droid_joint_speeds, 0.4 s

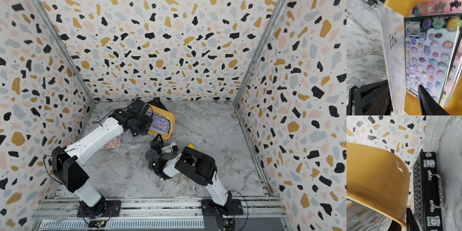R joints 62 120 54 62 68 93, 342 17 132, 100 -10 -3, -3 -1 -100, 6. L joints -34 97 91 -51 -3 -96, 359 71 211, 48 -24 -84, 75 -39 54, 39. Camera -123 -52 880, 64 -1 -77, -1 -100 1

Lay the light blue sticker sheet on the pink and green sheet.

[0.00, 0.00, 0.00, 0.00, 0.00, 0.00, 1.00, 0.00, 0.00, 0.01, -0.01, 0.01, -0.01, 0.63]
